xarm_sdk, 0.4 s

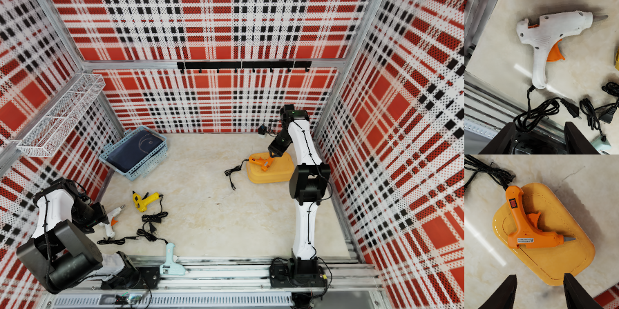R 474 -269 174, 18 17 -97, 81 -58 5, 49. L 160 438 117, -1 -2 -100, 60 -80 1, 48. Camera -126 -69 881, 64 0 -77, -1 -100 0
right.set_servo_cartesian([474.3, -269.2, 174.0, 177.1, -13.8, 54.9])
right.set_gripper_position(474)
left.set_servo_cartesian([159.6, 438.4, 116.9, 179.6, 1.1, 36.7])
left.set_gripper_position(470)

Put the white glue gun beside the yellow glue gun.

right.set_servo_cartesian([474.3, -269.2, 174.1, 177.2, -13.7, 54.9])
right.set_gripper_position(482)
left.set_servo_cartesian([160.6, 438.4, 122.1, 179.4, 0.3, 36.7])
left.set_gripper_position(479)
